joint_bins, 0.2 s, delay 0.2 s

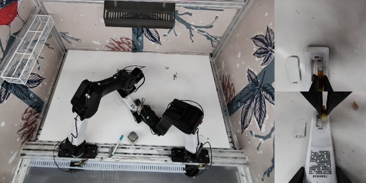R joints 54 113 27 56 13 6, 265 4 12, 66 56 -50, 65 -76 0, 49. L joints -39 121 92 -55 -15 -80, 357 73 53, 24 16 -96, 65 -76 3, 10. Camera -134 -8 945, 49 0 -87, 4 -100 2

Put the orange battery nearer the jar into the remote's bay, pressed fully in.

128 128 128 128 128 128 71 128 130 128 128 128 128 8
